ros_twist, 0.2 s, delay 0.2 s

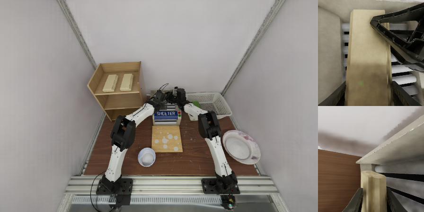R 633 4 127, 63 73 -28, 7 -40 -91, 31. L 537 33 114, 68 -15 -72, -11 -99 11, 70. Camera -42 39 795, 64 1 -77, 0 -100 -1

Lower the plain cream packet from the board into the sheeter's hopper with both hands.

right_twist: {linear: {x: -0.001, y: 0.001, z: -0.001}, angular: {x: 0.01, y: 0.00, z: -0.01}}
right_gripper: {position: 0.028}
left_twist: {linear: {x: 0.000, y: 0.001, z: 0.003}, angular: {x: 0.00, y: 0.00, z: 0.00}}
left_gripper: {position: 0.063}
